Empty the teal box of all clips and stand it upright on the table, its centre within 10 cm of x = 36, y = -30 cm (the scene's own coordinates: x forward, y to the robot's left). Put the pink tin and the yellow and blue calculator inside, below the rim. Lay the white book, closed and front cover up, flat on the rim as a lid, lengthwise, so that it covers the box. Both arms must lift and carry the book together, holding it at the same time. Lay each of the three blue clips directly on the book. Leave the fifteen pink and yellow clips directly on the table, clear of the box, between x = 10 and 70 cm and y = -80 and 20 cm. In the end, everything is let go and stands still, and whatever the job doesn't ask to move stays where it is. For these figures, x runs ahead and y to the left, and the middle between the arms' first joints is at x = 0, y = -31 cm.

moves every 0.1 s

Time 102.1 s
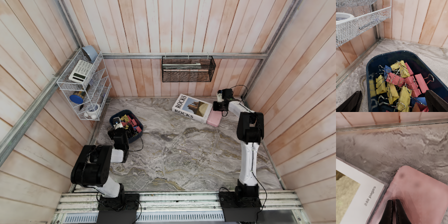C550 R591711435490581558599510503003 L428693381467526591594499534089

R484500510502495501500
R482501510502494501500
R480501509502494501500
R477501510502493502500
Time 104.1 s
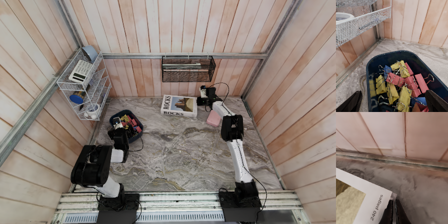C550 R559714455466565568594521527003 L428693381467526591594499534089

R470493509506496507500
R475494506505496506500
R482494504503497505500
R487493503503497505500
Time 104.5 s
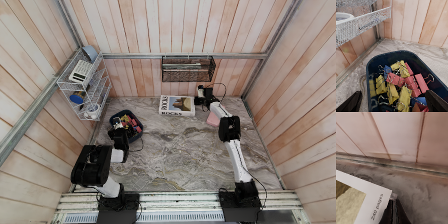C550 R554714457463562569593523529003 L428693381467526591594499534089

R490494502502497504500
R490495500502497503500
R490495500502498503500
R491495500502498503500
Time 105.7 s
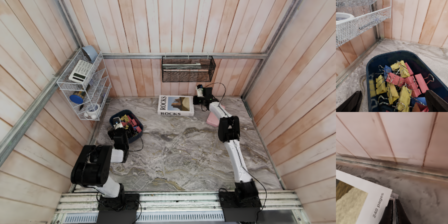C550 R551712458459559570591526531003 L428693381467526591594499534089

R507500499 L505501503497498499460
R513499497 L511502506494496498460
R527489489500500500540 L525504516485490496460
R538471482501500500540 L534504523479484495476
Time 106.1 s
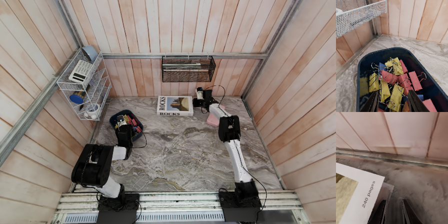C550 R552717454457561566590529532032 L436692385467533588594499535034

R549441476502504498540 L540509525471478494486
R556432473502508496540 L538524518463473494500
R552433468498516493536 L526536504460472496500
R548441463492523490517 L518538493461474498500
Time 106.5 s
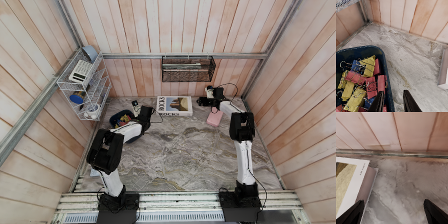C550 R567703444465565567594528522086 L454691400460556572587500549026

R548458456485531487500 L508531484468478500500
R551474449479536486500 L499523478475483502500
R554486443475538486500 L491516474482488504500
R556489440474539486500 L490510479488492505500
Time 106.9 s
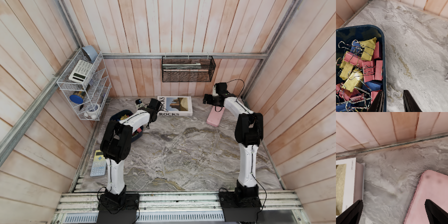C550 R578695432491579561598519490088 L457697398453571553580510559026

R553488444476536486500 L491505485493494504500
R548481450480533487500 L493503491496496504500
R538476460486525489500 L495501495498497504500
R530480467490519491500 L495500497498497504500
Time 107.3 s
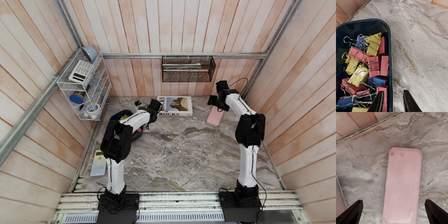C550 R588693422512588545592507462088 L456698395450572549578513561026

R522485474493512492500 L496500498499498503500
R517485482496508494500 L497499499
R514483488499506495500 L498499498
R512481492500504495500
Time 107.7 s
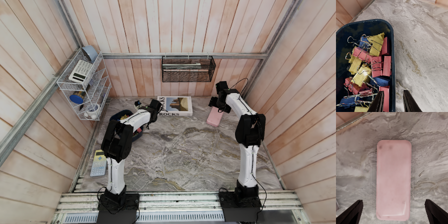C550 R590694418517591539590502456088 L455698395448571547577515562026

R512481493501504495500
R511481494501503495500
R509483495501502496500
R507484496502502498500
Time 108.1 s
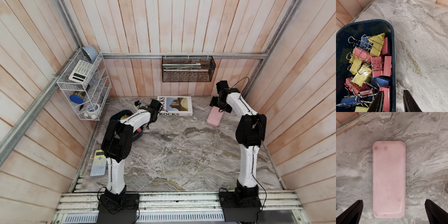C550 R592691417521590538589499454088 L455698395448571547577515562026

R505489498
R503496499
R501503500
R500507500
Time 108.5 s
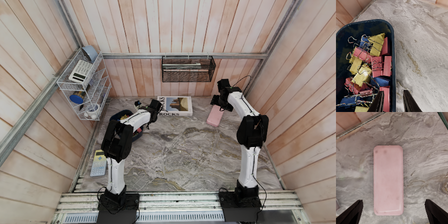C550 R592688417522589540589500453088 L455698395448571547577515562026

R499507500
R499507500
R499506500
R499506500
R499506500
R499506500
R499506500
R499506500
R499506500
R500506500
R499506500
R499505500
R499504500
hold
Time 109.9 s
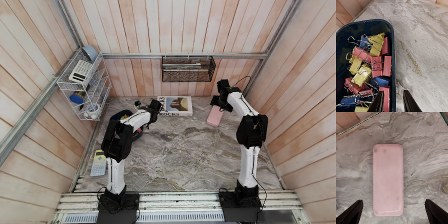C550 R592689417522589539588499453088 L455698395448571547577515562026

hold
hold
hold
L498504503500499500495
L496507505500499500495
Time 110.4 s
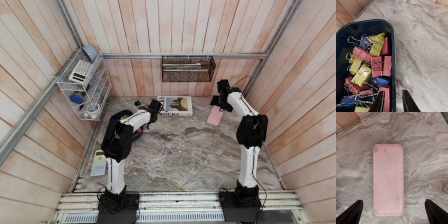C550 R592689417521589539589499453088 L455698395448571547577515562023

L493515509
L492523511500498500500
L491531510
L490535507497498501500
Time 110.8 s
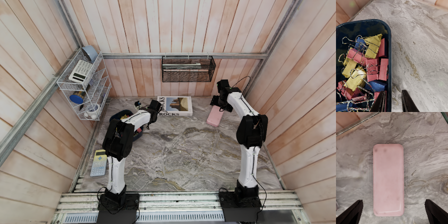C550 R592689417521589540589499453088 L455702398448570548576513563022

L491534505497499501500
L493530506
L494525505
L495521505
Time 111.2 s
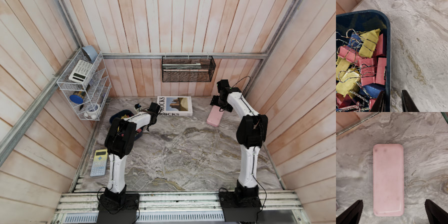C550 R592689417521589540589499453088 L453708398447570547576514563022

L496517503
L497514502
L497513502
L497513502
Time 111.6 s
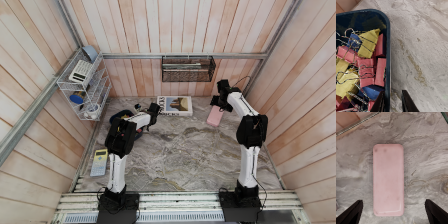C550 R592689417521589540589499453088 L453709399447570548576514564022

L497513501498500500478
L496512501498500500478
L499512500498501499493
L498511499498501499495
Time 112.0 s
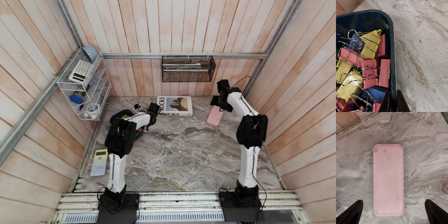C550 R592689417521589540589499453088 L452709399446570547575515564006

L498511498498501499495
L497511498498501499495
L499504497498501498495
L500498496498501497495
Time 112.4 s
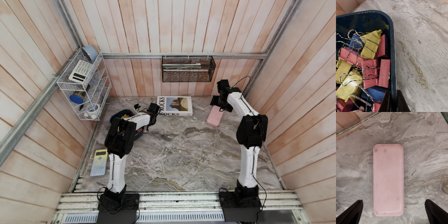C550 R592689417521589540589499453088 L452709399446569548575514564006

L503487496499501496495
L505475495501501494495
L506472495501501494495
L507468495502501494495
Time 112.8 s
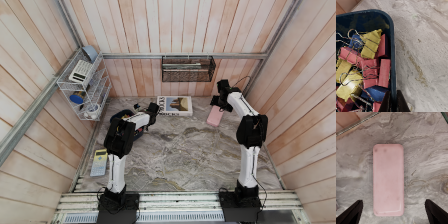C550 R592689417521589540589499453088 L452708398448571548576513563006

L505470497502500495495
L503472499503499497495
L502473501504499497495
L502473501504499498495
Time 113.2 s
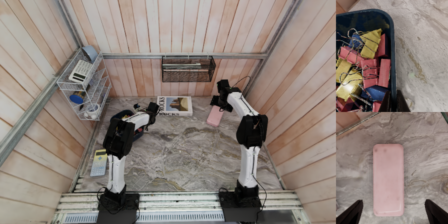C550 R592689417521589540589499453088 L453707398450572547577513563006

L502473502504499498495
L502473501504499498495
L501474502505499498495
L499477504506499500495
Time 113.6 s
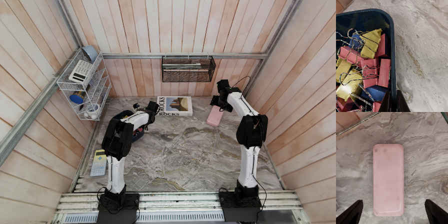C550 R592689417521589540589499453088 L454705396453575546577509563006

L497481506506499502495
L495484508505499504495
L495487508505499505495
L495488507504499505495
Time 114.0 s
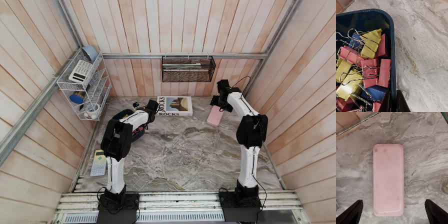C550 R592689417521589540589499453088 L455703397454575547577507563006

L494491504503499505495
L494493503503499505495
L495495503502499504495
L497496502502500502495
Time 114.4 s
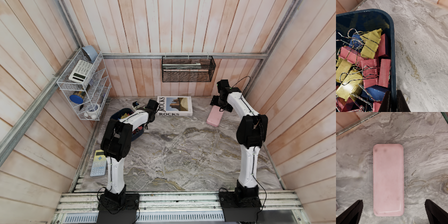C550 R592689417521589540589499453088 L454701398451573548576508565006

L499498502
hold
hold
L500502499
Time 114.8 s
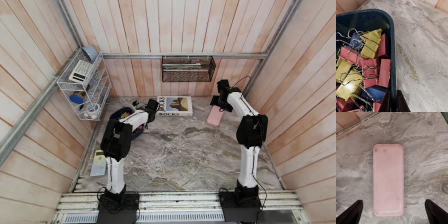C550 R592689417521589540589499453088 L454700398451572550576508564006

L500502498
L500502498
L505500494501498499495
L509498489503495497495
L521492478508489493495
L531488467511484489495
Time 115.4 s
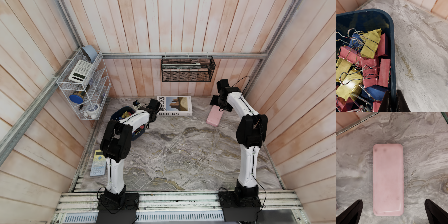C550 R592689417521589540589499453088 L458697397452570552574501568006

L535487457513481487495
L533488453514478485495
L522492453516478485495
L512495455516478485495
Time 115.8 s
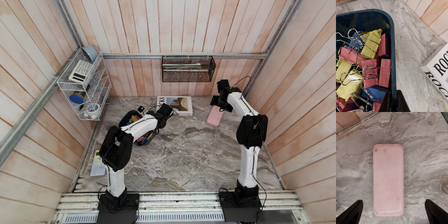C550 R592689417521589540589499453088 L473689386456568559562475575006

L502497457518481486495
L496497461519484487495
L495496465522486487495
L497494469524487486495
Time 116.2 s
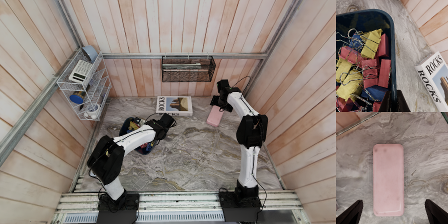C550 R592689417521589540589499453088 L473685374456561566547453574006

L500494473524489485495
L502495475524490485495
L499498479522491486495
L495500481521492488495
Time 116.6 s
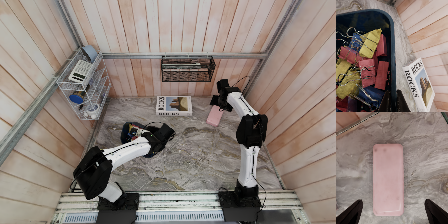C550 R592689417521589540589499453088 L473680365460550577535430563006

L492503484520493489495
L491504485519495490495
L492503486519496490495
L494502488519496489495
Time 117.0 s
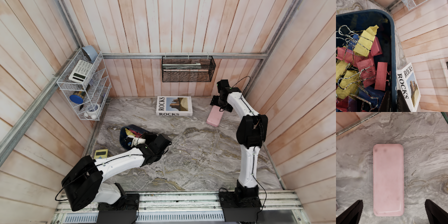C550 R592689417521589540589499453088 L470680359461538584527418550006

L494501490519496489495
L494501492519495489495
L493501496518493489495
L493501499517492490495
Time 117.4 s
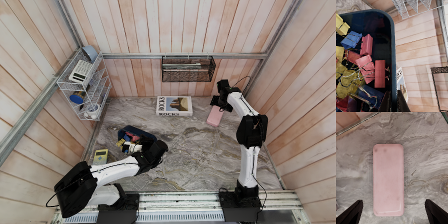C550 R592689417521589540589499453088 L466678356459526588520409536006

L494501507516490491495
L494503513515488491495
L495507521512487493495
L493510527510486494495
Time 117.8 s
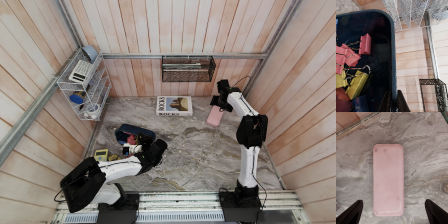C550 R592689417521589540589499453088 L462676359448515584512404524006

L494508533509487495495
L496504539509488494495
L498504543509493493495
L498507545507496494495
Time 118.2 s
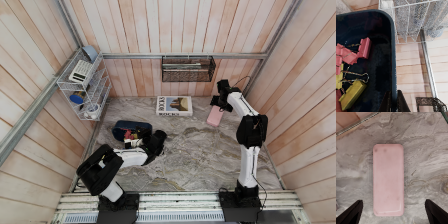C550 R592689417521589540589499453088 L457675369434508574506401516006

L498510547506501496495
L500511550505505497495
L501511552505508496495
L504509556506512496495
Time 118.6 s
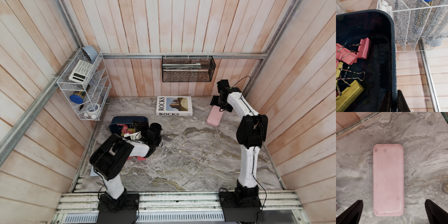C550 R592689417521589540589499453088 L451674379426504567505401511006

L507509559506514496495
L509511560506516497495
L509514560505517498495
L508516561505518499495
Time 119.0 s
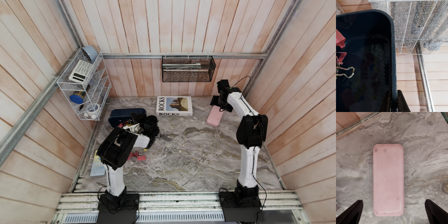C550 R592689417521589539589499453088 L447672392423500564501400502006

L507518560506518500495
L507519560508519501495
L510518549510519502495
L512515538511520503495
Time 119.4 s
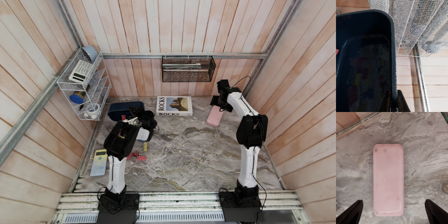C550 R592689417521589539589499453088 L443671402422496562500400493006

L515514527510520503495
L517512523509520504495
L518513523506519504495
L519516524502519505495
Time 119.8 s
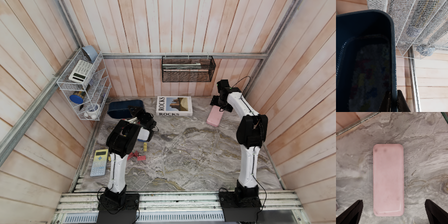C550 R592689417521589539589499453088 L442669403422490562499402483006

L520518524500520506495
L519521524498519506495
L519522524497519507495
L519522523497519507495
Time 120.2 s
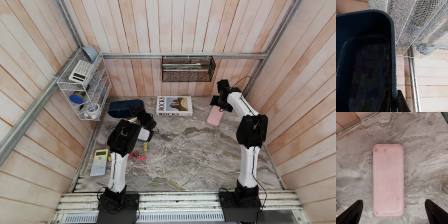C550 R592689417521589539589499453088 L442671404423489563499402482006

L519516521498518506495
L518507518500516504495
L516500514501514503495
L513500511500512503495
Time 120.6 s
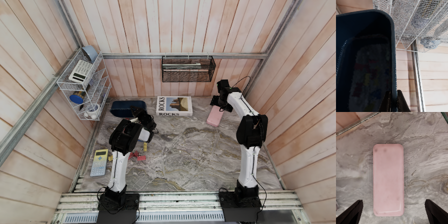C550 R592689417521589539589499453088 L444674407428488569500402482006

L511500509500510503495
L509500507499508503495
L506500505499505502495
L504500503499503501495
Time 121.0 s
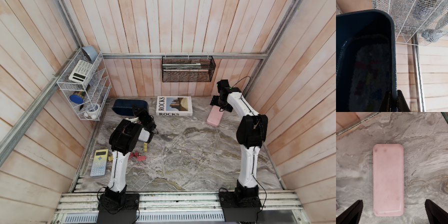C550 R592689417521589539589499453088 L447674408434487574500402483006

hold
hold
hold
hold
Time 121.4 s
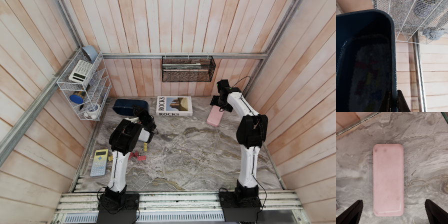C550 R592689417521589539589499453088 L447674409435487575501401484006

L499498499
L499498499
L499498499
L499498499
L499498499
L499498499
L499498499
L503493498499501502495
L508488497496502505495
L521475495490507513495
L532459494484511519495
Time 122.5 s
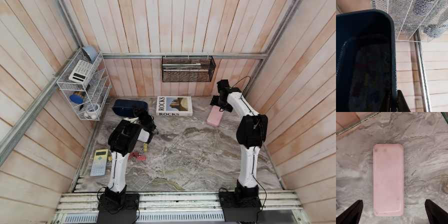C550 R592689417521589539589499453088 L448673407436489576506401491006

L545451492480517526495
L552452492477520530495
L554474490474522535495
L554495490471522538495
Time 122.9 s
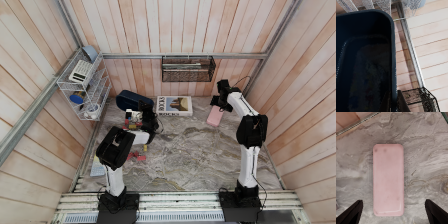C550 R592689417521589539589499453088 L461658404451489587525403501006

L555511488471523540495
L555515486472524540495
L553514482475525540495
L551512479478526539495
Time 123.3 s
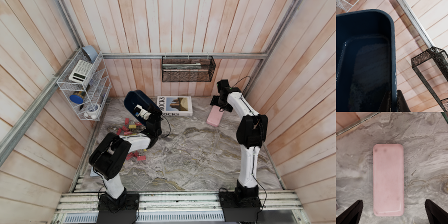C550 R592689417521589539589499453088 L479662398478502598563424516006

L547515475481527539495
L545520471482528538495
L544523469483529538495
L544523468485530538495
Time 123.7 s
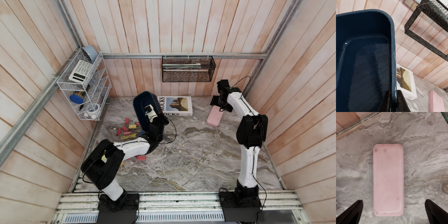C550 R592689417521589539589499453088 L492669388503518598587452506006

L541522466487532537495
L538522465489533535495
L533523463491536533495
L531523462493538531495
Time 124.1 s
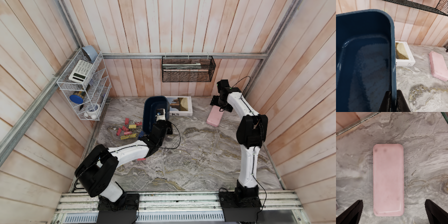C550 R592689417521589539589499453088 L503676377526535590596480480006

L530524461494540530495
L531523460496541529495
L531521460497542527495
L530519460497542525495
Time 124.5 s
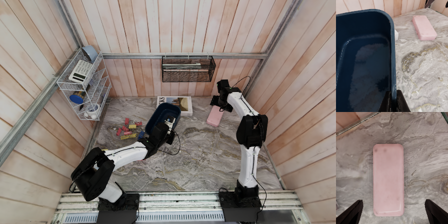C550 R592689417521589539589499453088 L509686365546553571584501445006

L528515464499541521495
L527509469501541516495
L528503475503541510495
L528503478503541507495
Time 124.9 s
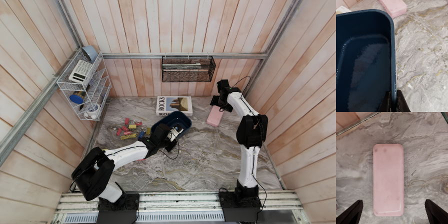C550 R592689417521589539589499453088 L515693354559565548557509418006

L527506478503541506495
L525507479503541506495
L524507479503541505495
L524506479503541504495
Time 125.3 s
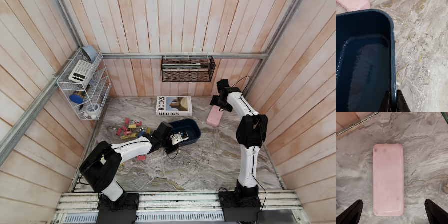C550 R592689417521589539589499453088 L520698348567571523523510403006

L519513484503532502495
L513521488502524500495
L506523496502514499495
L502520503502508498495
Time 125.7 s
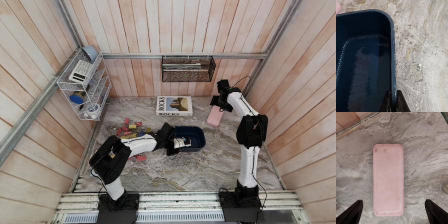C550 R592689417521589539589499453088 L522705344568573509502509400006

L501512507504504496495
L502508507503503496495
L503506504502503497495
L503504502502503498495
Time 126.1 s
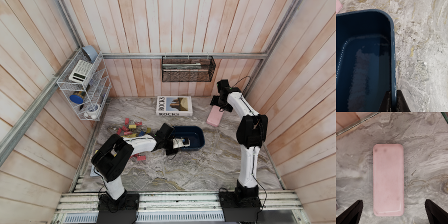C550 R592689417521589539589499453088 L522707346569572510502512401006

L503503501501503498529
L503502500501503499529
L503503500500503499520
L502504499
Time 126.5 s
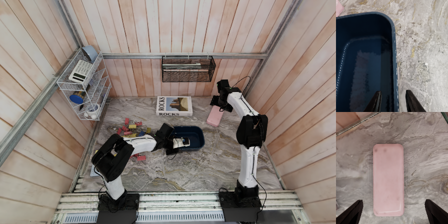C550 R592689417521589539589499453088 L522707347570571510501513401033

L501503499
L501502499
hold
hold
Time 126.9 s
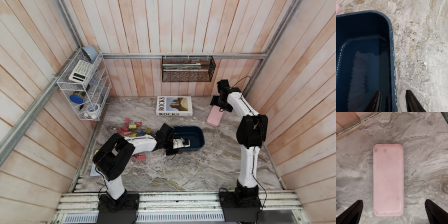C550 R592689417521589539589499453088 L522708346570571508500512401033

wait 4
L501498501
hold
hold
hold
